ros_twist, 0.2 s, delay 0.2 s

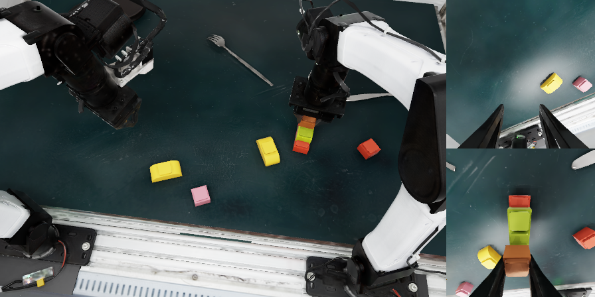R 304 -191 69, 2 0 -100, -15 -99 0, 30. L 230 175 134, 16 -9 -98, -49 -87 0, 54. Camera -106 -56 700, 45 5 -89, 12 -99 1

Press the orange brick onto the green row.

right_twist: {linear: {x: -0.002, y: -0.009, z: 0.000}, angular: {x: 0.00, y: 0.00, z: 0.00}}
right_gripper: {position: 0.000}
left_twist: {linear: {x: 0.000, y: 0.000, z: 0.000}, angular: {x: 0.00, y: 0.00, z: 0.00}}
left_gripper: {position: 0.054}
